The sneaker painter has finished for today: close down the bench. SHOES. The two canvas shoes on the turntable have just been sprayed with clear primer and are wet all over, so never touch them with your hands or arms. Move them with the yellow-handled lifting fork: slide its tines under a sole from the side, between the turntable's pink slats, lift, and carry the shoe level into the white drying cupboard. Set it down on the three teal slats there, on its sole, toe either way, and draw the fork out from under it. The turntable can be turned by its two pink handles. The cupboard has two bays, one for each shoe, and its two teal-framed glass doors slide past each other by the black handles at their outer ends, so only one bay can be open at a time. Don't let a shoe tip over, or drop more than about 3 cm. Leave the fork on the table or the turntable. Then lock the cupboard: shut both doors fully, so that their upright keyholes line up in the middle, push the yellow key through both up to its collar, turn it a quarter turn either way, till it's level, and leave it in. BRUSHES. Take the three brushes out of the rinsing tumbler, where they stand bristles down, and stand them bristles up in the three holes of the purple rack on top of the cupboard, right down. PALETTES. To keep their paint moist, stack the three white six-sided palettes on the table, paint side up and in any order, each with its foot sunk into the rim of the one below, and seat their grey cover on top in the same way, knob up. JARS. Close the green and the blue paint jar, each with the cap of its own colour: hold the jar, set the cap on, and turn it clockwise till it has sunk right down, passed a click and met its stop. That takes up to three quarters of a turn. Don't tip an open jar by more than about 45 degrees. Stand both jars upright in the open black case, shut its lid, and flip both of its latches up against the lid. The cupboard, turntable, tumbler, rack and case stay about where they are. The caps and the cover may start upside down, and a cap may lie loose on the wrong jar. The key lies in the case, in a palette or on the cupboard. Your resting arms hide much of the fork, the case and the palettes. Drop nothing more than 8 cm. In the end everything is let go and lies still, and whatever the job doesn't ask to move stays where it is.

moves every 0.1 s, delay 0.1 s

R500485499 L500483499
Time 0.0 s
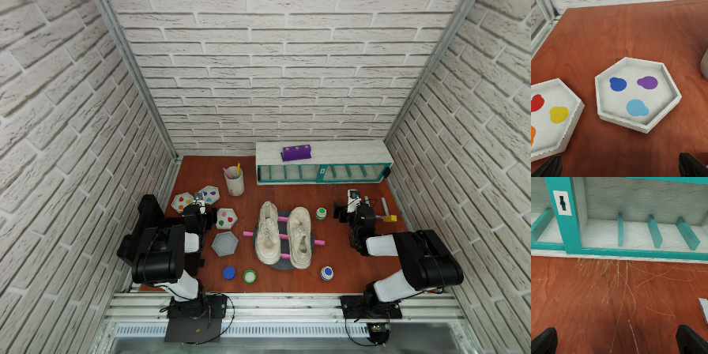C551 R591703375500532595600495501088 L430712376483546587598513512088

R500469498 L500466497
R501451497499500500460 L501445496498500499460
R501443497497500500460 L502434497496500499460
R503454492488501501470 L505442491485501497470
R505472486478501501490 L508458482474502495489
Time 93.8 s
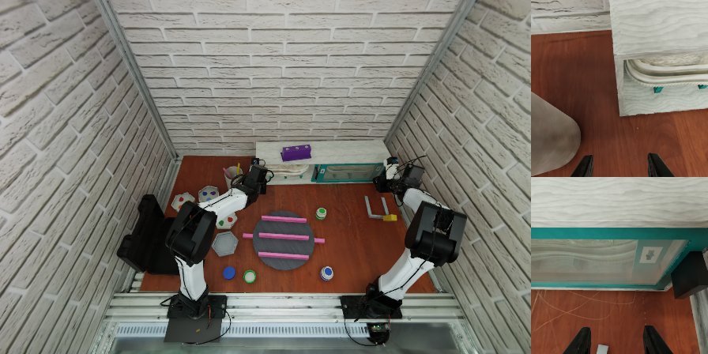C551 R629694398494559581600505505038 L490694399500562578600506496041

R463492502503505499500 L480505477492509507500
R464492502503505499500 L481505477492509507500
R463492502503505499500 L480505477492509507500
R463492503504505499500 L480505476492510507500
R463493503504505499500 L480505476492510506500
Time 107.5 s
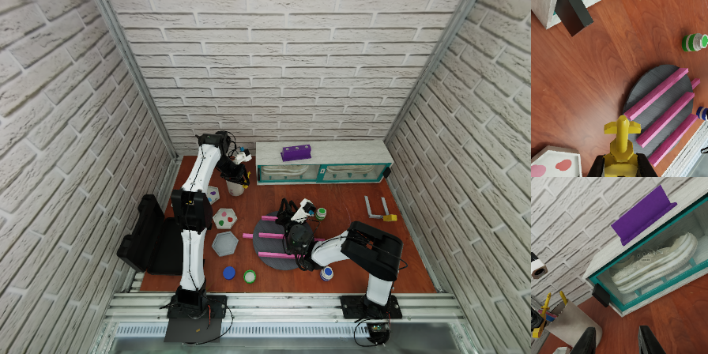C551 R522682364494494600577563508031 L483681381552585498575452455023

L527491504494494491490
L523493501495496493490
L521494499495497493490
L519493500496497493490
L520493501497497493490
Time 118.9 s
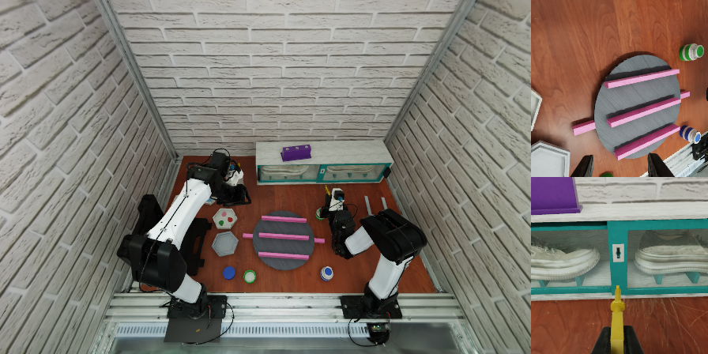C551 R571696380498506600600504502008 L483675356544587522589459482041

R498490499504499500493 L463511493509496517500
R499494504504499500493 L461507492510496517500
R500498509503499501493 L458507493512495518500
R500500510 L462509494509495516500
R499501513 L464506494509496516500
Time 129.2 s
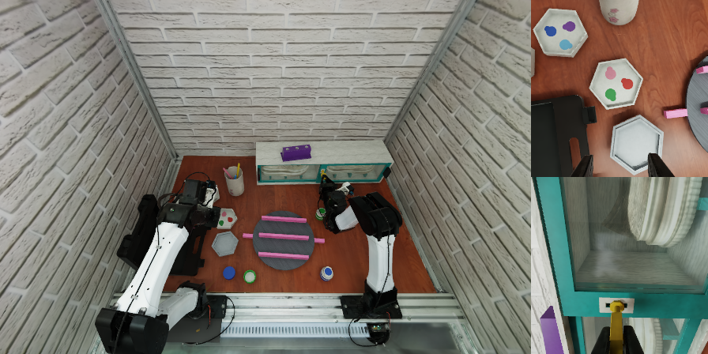C551 R567697407502498600500600502008 L453678345507586551598503483041

R502501502499500505493
R502501502499500503493
R502501502
R502501502
R502501502
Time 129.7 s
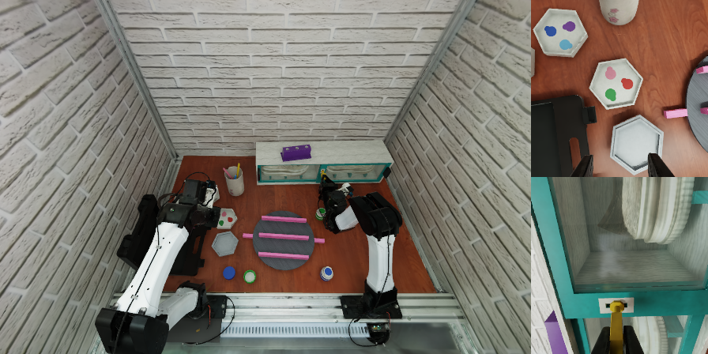C551 R567697407502499600495600501008 L453678345507586551598503483041

R502501502
R502501502
R502501502
R502501502
R502501502
R502501502
R502501501
R502501501
R502501502499500501531 L497512509497503501482
R502501502499500501531 L493524517495507502482
R502501501499500501523 L491533525493511503490
R500503498 L492535529494514503500
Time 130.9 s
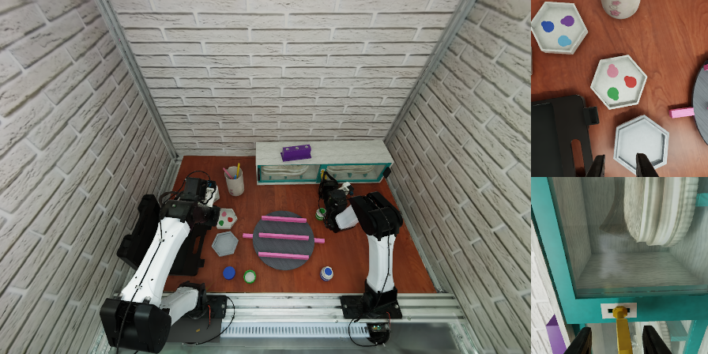C551 R567696408503499600494600502037 L452682347506589546598503481024

R498503497 L495534527495515502500
R499501491496500500500 L495533527496516502500
R499501486493500500500 L494532528496516502500
R501498483491500499500 L494529528497515501500
R500487482492500500500 L494527530497515501500
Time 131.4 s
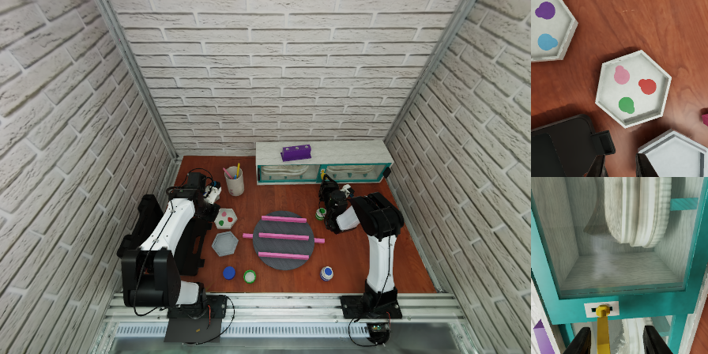C551 R568700406503506600494600494038 L447698356508594533594504466024

R498483482492500500500 L494525529497515501500
R497489485493500500500 L497518522499512501500
R497487486489500500500 L498515516499510500500
R499486486486500499500 L498511511499508500500
R500483486487500499500 L498510511499506499500
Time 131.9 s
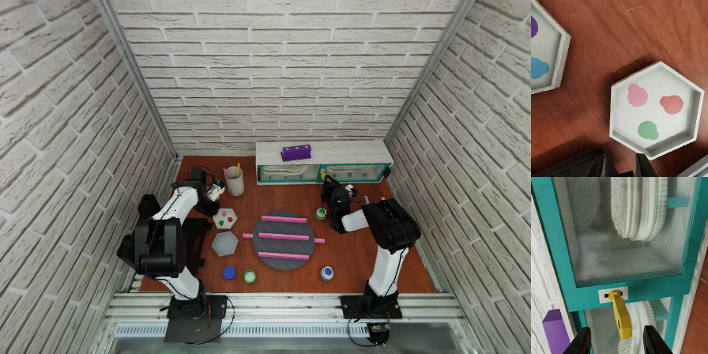C551 R568695401502516599494599484038 L445707364510596526588504453024

R499483487489500499500 L498508507499504499500
R498490490489500499500 L500505503
R497492492489500499500 L501502502
R497488493492500500500
R497485493494500500500 L501502500
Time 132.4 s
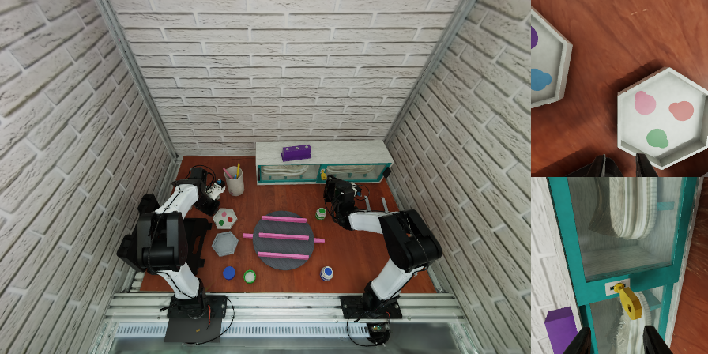C551 R569691397503530595494595470038 L444709366510596525586504449024

R497484493495500500500 L501502500
R496483494496500500500 L501502500
R496482495497500500500
R497483497
R498485498
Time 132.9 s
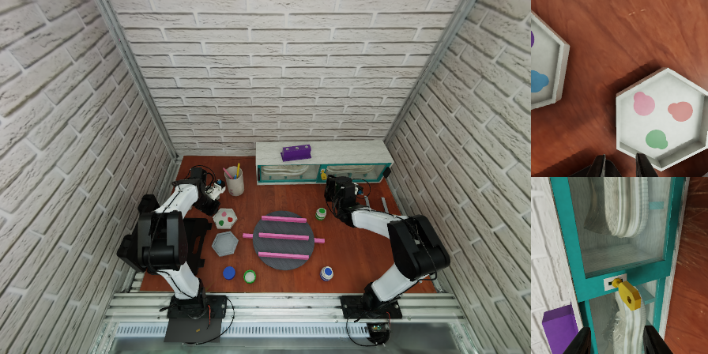C551 R569689395503538592495592462038 L445709366511596524586503449024

R498486499
R497485500503500501500
R497483500504500501500
R498483501504500501500
R499487501503500500500
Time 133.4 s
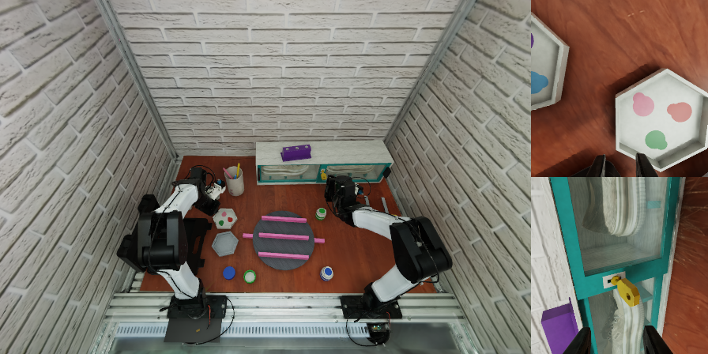C551 R568688394503539592495592461038 L445709366512596524586503449024

R500494501
hold
R501503500
R501502500
R501502500
R501502500
hold
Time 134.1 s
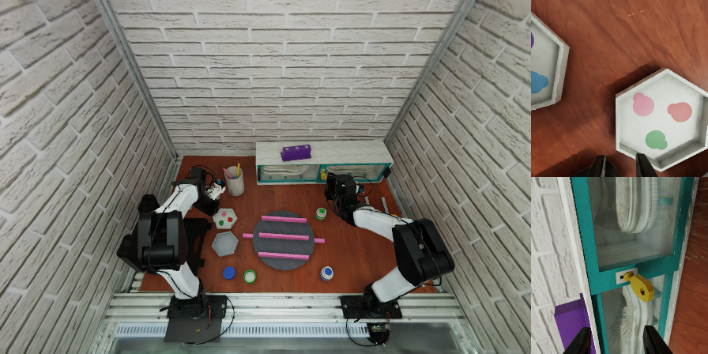C551 R568685394502537593494593463038 L445709366512596524586503449024

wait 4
L500511503
L501521505
L502529506
L503533504
L504528502
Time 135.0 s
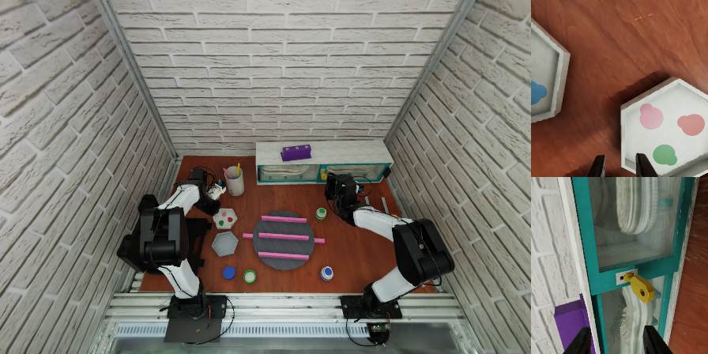C551 R568685394503537593495593463038 L445714368512596525586503449024

L504522502
L503514500
L503509498
L503507496
L503507494
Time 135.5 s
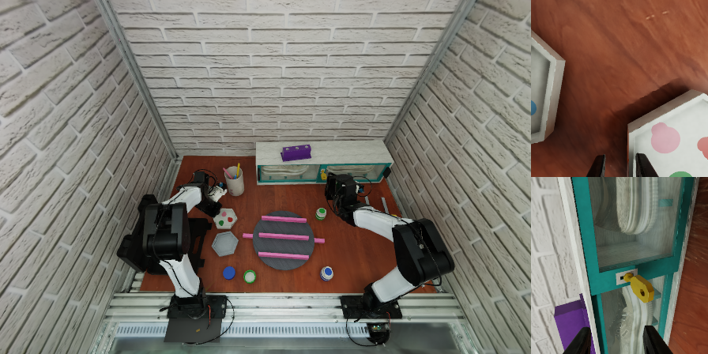C551 R568685394503537593495593463038 L444719370512596526586504449024

L502507493
L502507493
L502506494498499500476
L502504496499499500476
L501503498500499501493
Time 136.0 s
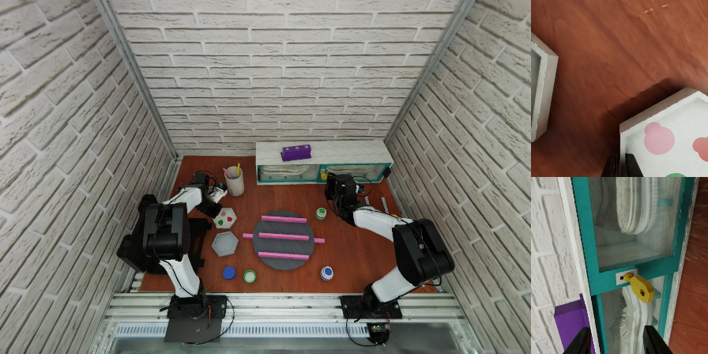C551 R568685394503537593495593463038 L445720369512596525586503449005

L501502498
L500502498
L500502498
L500490498
L500478498
L498469502499501500497
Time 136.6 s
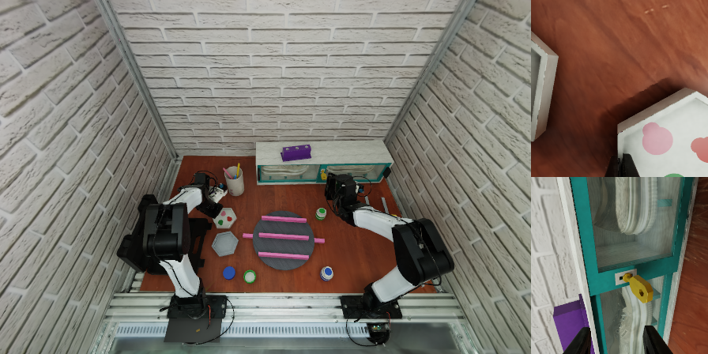C551 R568685394503537593495593463038 L445720369511596525587503450003

L495460507
L485457520502504499497
L479461525502507499497
L478472520500507499497
L477486519498508498497
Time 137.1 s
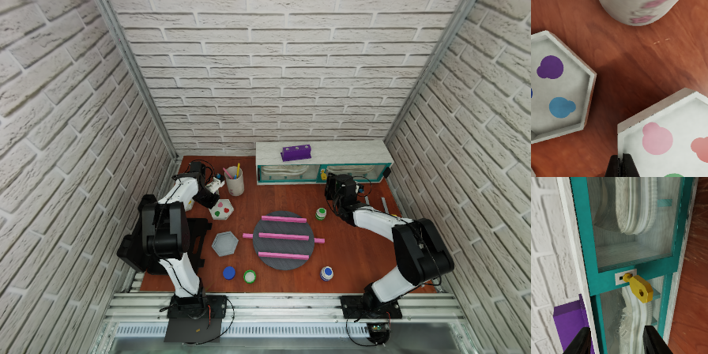C551 R568685394503537593495593463038 L441709376511596527585505448003

L479493519497510498497
L478493524498511497497
L478494529500511498497
L481495530500511498497
L485497528500511498497
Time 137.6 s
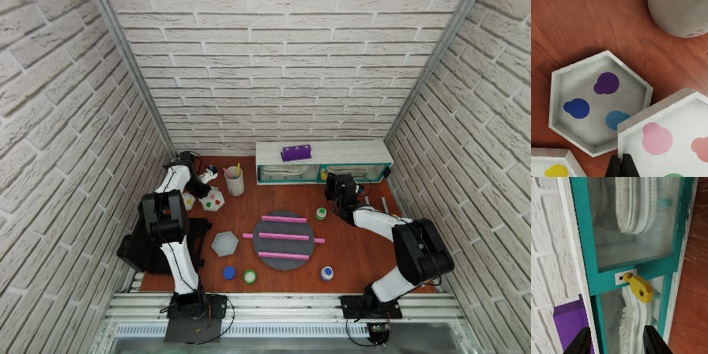C551 R568685394503538593495593463038 L431709387513596524581504441003

L490496520500509498497
L492496514500508498497
L493494512500507498497
L493494513500506498497
L493495512500505497497
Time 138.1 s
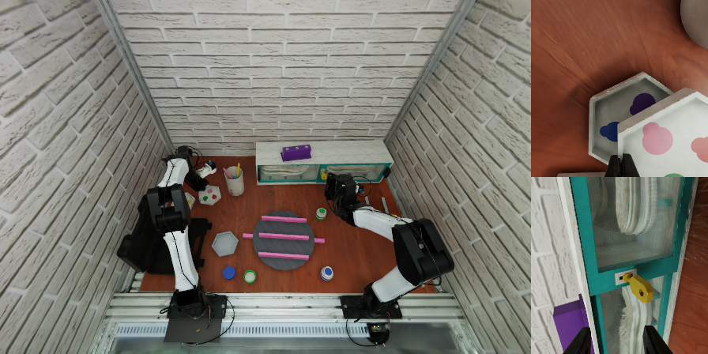C551 R568685394503538593495593463038 L427711397514596523575505434003

L494495508499504497497
L495494505499503497497
L496493505500503497497
L496493505500503497497
L495494506500503498497
